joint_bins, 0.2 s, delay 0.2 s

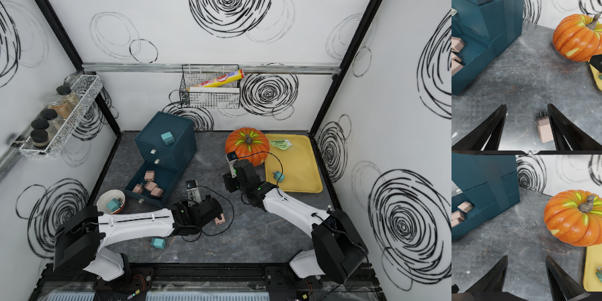R joints 35 81 49 -4 7 6, 353 -82 163, 72 36 -59, 45 -89 0, 59. L joints -64 89 53 -23 -45 -64, 257 41 122, 79 -2 -62, 12 -98 18, 63. Camera -122 -52 887, 64 -1 -77, -1 -100 1

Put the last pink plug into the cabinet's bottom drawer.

121 124 123 128 122 124 169 120 139 141 116 128 113 192
